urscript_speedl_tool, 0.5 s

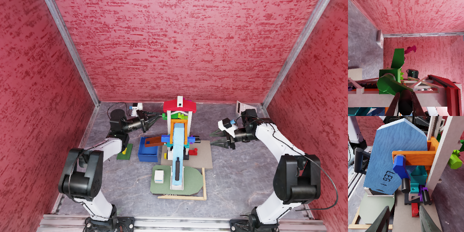R 179 674 435, -94 34 4, 4 0 100, 41. L -75 638 540, 89 1 45, 1 -100 0, 17. Camera 898, 0 76 65, 100 -1 0

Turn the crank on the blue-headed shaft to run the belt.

speedl(in_tool([-0.003, 0.006, 0.027, -0.02, -0.02, -0.01]), a=5) # right
rq_move(146) # right
speedl(in_tool([0.000, 0.000, 0.000, 0.00, 0.00, 0.00]), a=5) # left
rq_move(255) # left
